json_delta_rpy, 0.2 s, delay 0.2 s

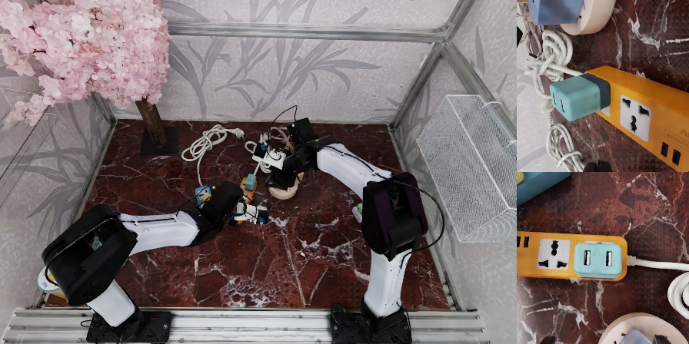R 405 -53 115, 18 56 -81, 96 -27 2, 56. L 345 45 93, 75 -28 -60, -56 21 -80, 0. Camera -94 1 854, 57 -2 -82, 0 -100 2

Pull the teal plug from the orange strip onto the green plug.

{"right": {"position": {"x": 1.6, "y": 4.1, "z": -3.9}, "rotation": {"roll": 0.4, "pitch": -0.1, "yaw": -0.1}, "grip": 0.62}}
